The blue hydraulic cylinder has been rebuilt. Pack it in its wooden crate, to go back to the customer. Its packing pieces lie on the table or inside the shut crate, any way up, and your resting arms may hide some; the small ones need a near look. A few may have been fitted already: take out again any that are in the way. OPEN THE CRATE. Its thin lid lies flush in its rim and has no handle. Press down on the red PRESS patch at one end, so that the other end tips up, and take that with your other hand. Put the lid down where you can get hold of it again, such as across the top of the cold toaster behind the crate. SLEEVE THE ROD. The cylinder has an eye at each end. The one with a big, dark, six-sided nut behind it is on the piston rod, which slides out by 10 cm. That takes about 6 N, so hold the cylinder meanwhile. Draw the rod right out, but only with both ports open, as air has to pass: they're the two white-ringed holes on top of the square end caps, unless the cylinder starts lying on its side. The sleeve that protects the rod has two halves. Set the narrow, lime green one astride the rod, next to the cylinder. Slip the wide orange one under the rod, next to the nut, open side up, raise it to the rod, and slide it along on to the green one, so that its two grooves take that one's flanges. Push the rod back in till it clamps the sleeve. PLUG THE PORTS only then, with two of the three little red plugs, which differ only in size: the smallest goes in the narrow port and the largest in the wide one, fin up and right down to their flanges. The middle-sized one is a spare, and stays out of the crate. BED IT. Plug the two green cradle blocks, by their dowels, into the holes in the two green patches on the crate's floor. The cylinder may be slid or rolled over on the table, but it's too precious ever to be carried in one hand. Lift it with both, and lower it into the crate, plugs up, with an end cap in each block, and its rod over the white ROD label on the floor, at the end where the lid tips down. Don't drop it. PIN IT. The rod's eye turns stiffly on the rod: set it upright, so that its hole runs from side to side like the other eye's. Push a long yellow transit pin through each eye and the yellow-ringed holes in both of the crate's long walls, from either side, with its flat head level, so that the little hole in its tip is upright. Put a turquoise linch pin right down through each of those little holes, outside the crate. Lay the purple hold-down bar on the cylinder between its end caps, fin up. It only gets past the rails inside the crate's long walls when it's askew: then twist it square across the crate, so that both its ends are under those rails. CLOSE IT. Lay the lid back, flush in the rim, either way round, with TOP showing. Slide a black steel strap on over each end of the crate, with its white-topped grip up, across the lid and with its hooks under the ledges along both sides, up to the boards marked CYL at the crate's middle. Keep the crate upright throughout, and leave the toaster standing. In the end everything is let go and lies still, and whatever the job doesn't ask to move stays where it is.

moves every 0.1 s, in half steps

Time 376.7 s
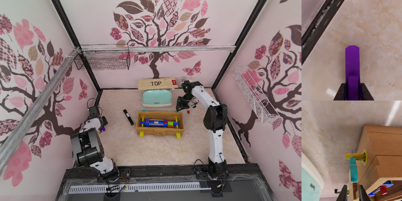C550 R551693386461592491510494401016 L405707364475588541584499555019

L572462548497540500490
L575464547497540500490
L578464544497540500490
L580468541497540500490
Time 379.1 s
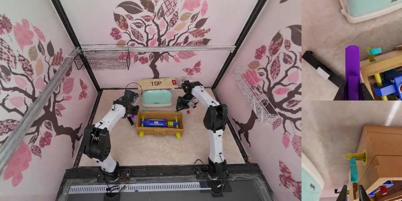C550 R551693386461592491510494401016 L472686379516588545595499467019

L582468483500536500490
L568470487500530500490
L568474484500530500490
L570478478500532500490
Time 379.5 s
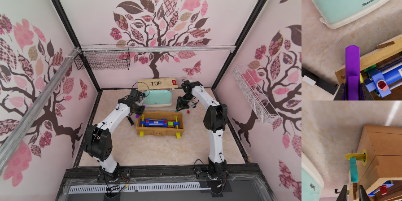C550 R551693386461592491510494401016 L483683377522588542589499454019

L583474473502536501490
L569476477501530498490
L569482474501530498490
L568492471501530498490
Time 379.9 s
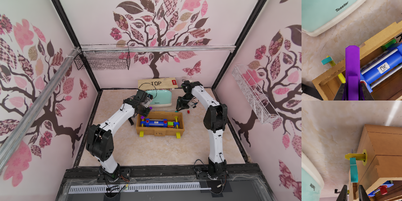C550 R551693386461592491510494401016 L494681373528588539582499442019

L575496469503532500490
L569494474504530498490
L555500481504526498490
L542506488505520497490
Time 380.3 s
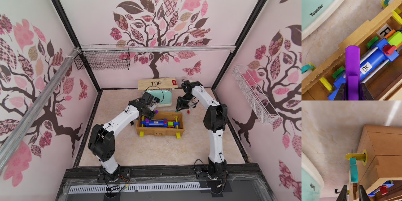C550 R551693386461592491510494401016 L503682368533588535573499432019

L536510488504516498490
L532516487503514497490
L532514487501514498490
L525512492503512497490
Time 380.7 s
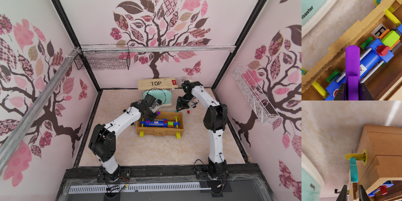C550 R551693386461592491510494401016 L507685366535587534571499429019

L524510494503512497490
L522510492501512498490
L523508491501512498490
L523508491501512498490
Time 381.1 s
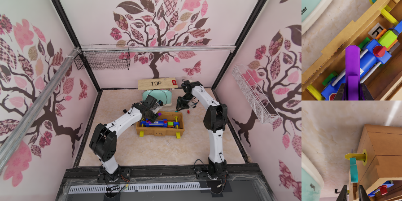C550 R551693386461592491510494401016 L509686365536587533569499427019

L516506493501510498490
L512504495501508498490
L510502498501508498490
L510500498501508498490
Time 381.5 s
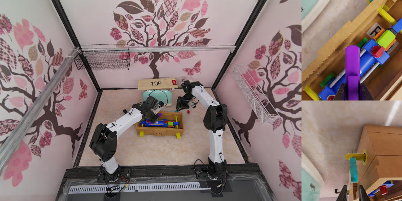C550 R551693386461592491510494401016 L510687365536587533568499427019

L510500498501506498490
L508500499501506498490
L507500498
L504502498
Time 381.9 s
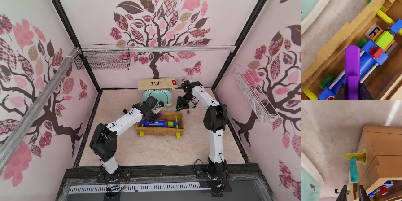C550 R551693386461592491510494401016 L510687364538587532566499425019

L504502498
hold
hold
hold
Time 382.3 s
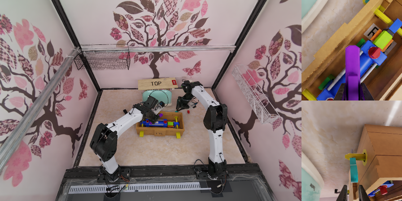C550 R551693386461592491510494401016 L511687364538587532566499424019

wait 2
L501516498497502503490
L504530498496502505490
L504540498495504506490
L503532497498502506490
L500522500
